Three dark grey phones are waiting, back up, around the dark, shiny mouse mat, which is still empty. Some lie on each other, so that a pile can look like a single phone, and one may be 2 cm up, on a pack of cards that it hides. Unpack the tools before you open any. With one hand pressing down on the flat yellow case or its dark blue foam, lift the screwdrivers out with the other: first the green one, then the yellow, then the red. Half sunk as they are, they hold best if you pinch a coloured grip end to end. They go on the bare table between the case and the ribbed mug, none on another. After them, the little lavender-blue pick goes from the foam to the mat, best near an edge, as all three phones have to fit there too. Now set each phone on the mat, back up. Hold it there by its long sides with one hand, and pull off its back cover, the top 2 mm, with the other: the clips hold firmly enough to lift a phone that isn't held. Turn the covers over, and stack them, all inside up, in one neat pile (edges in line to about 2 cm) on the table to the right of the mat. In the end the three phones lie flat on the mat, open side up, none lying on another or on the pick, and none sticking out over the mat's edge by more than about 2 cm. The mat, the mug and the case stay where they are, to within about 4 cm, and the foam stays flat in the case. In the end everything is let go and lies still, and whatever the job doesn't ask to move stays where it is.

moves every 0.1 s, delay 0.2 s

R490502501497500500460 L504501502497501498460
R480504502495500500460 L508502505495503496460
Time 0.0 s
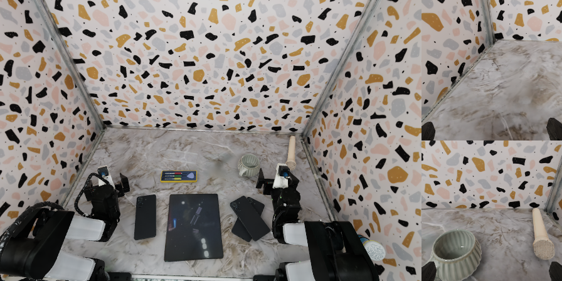C547 R570668367506508599600499494105 L400678362455520587589515543105

R468504503491500500460 L513502508492505493460
R463501506491501501475 L518502511490506490460
R465498508490503501484 L520506510487507489460
R466502508489505501500 L521511509485508489463
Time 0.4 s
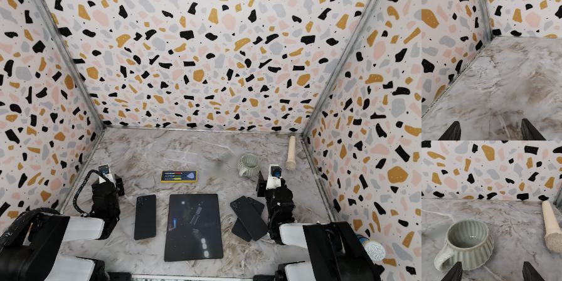C547 R562671366502516599600497498050 L401678363457525587590514541048

R467506506487505501500 L521515507483508488478
R467507505487505501500 L522516506483508488495
R467510505486506501500 L523513506484508488500
R466513505485506500500 L523511505484508488500
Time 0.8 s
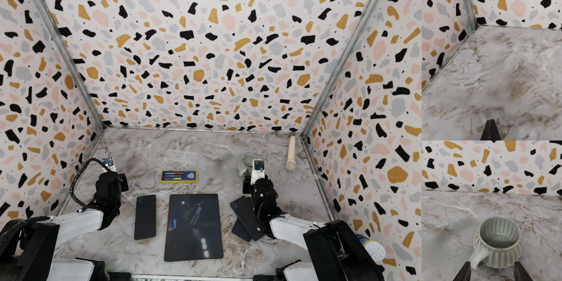C547 R547671368500525597600498501041 L407678368466540585594510533000

R466513504485505500500 L522511505484508488500
R466511504485505500500 L523512505484508488500
R465511503485505500500 L523515505483508488500
R464511503485505499500 L522516504483507488500
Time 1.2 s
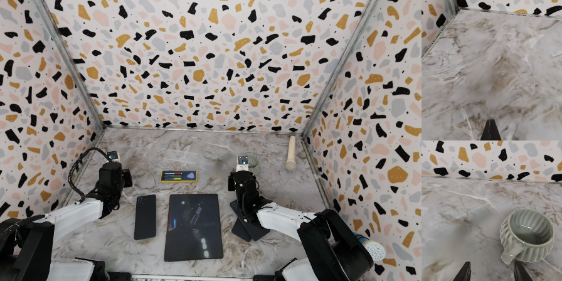C547 R533673370499538592600498502041 L413679371477553582597503525000

R464512502485504499500 L522514504483507488500
R465512501485504499500 L522512504483507488500
R465512500486504499500 L522511504484507488500
R464511500486504498500 L522511503484507488500
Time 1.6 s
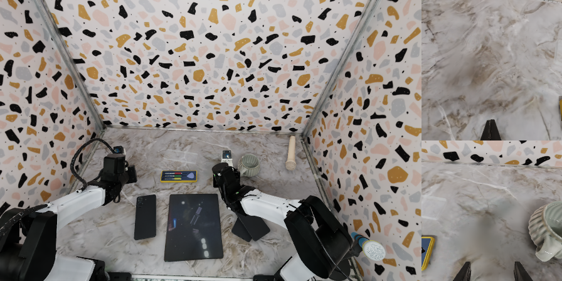C547 R519676372499551586600499502041 L419681374489566575598496518000

R464512500485503498500 L521511502483507488500
R465511500485503498500 L521511502483507488500
R465512498485503498500 L520510502483507488500
R462513496484502498500 L519511501483507488500
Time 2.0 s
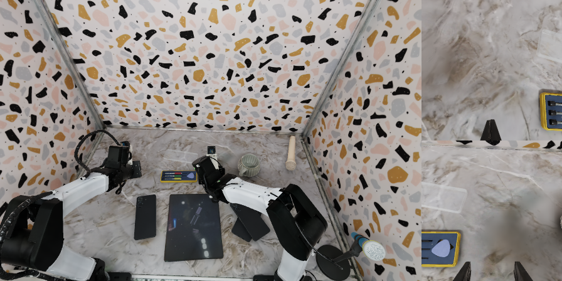C547 R505678374498561579600500502041 L425683378501575566599489511000

R462514495484501498500 L518511500483507488500
R462515495483501498500 L519510500483506488500
R463515494483501498500 L519510500482507488500
R463515494483501497500 L519509500483507488500
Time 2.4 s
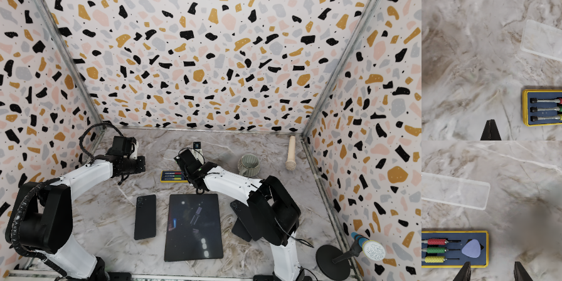C547 R491679377498570571600501502041 L431684381513583555598480506000

R466522493481500497500 L521509500481507487500
R470528494479499496500 L522510498480508486500
R481528493480500496500 L519509497482507488500
R491530492481500495500 L520511495480508487500
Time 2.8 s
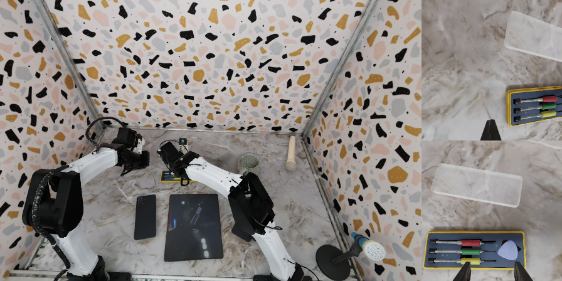C547 R476682380496579561600503502041 L437685385525587542596471504000

R500529491483500495500 L521511494479509486500
R504521491486500496500 L518509493482508488500
R506515491490500496500 L516512487483507489500
R509509493493501496500 L513513483484507490500
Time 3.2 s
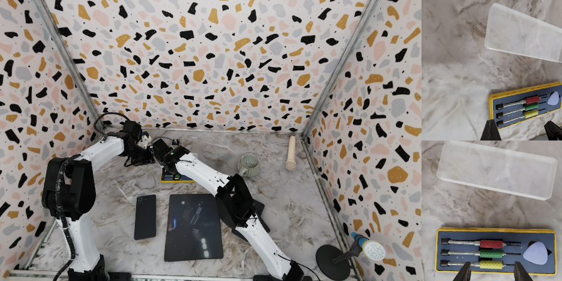C547 R469689380495587550600503504041 L443687390537589528592461502000

R508505496496501497500 L513513487485507490500
R507504497497501498500 L511512488486506491500
R507505498497502498500 L509510488488505492500
R506504498498502498500 L507508487489504493500
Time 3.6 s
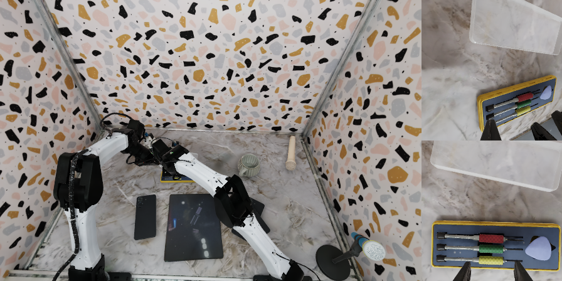C547 R469691379496589545600502504041 L447691389545588516589454502000

R504503499 L507508488490504493500
R502502499 L507509489489504493500
L506509489490503493500
L504507489491503494500
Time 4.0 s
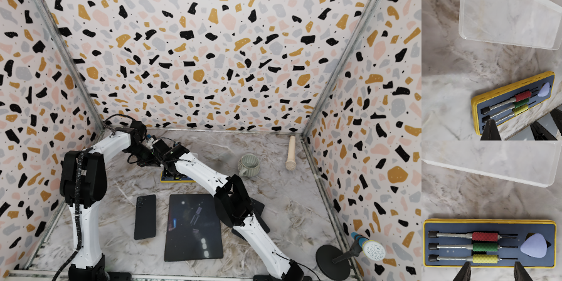C547 R471692378498590543600500503041 L449693389549587510587451501000

L503504489492502495500
L502502490494501496500
L501501491494501497500
L501502490494501497500
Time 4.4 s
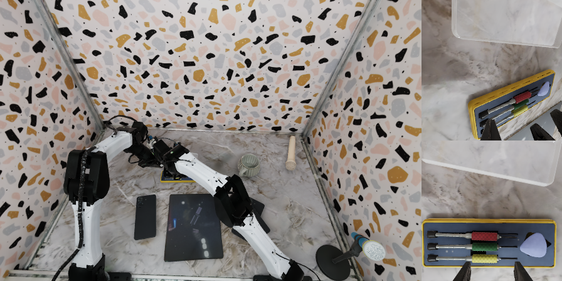C547 R471692378498590543600500503041 L450694388551586506586449501000

L501502490494501497500
L501503492495500497500
L500503494496500498500
L500501497
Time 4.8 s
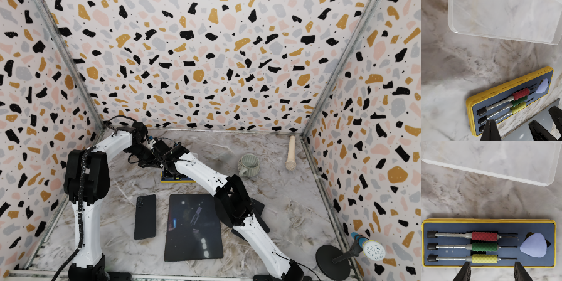C547 R471692378498590543600500503041 L450694387553585504585447502000

hold
hold
hold
hold
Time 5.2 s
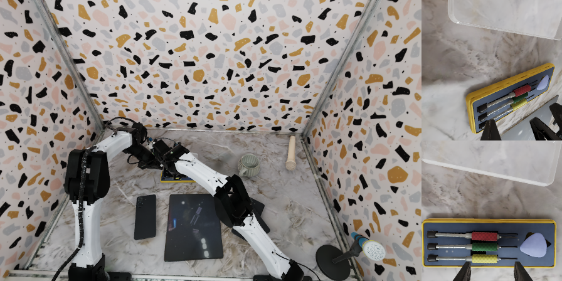C547 R471692378499590543600500503041 L450695386554584501584446504000

hold
L501502502502500500500
L502504503503500500500
R498503501 L502507504504499500500
R496505502 L503511503504499500500
R495508503 L503512501
R494511504501500501500 L503511502
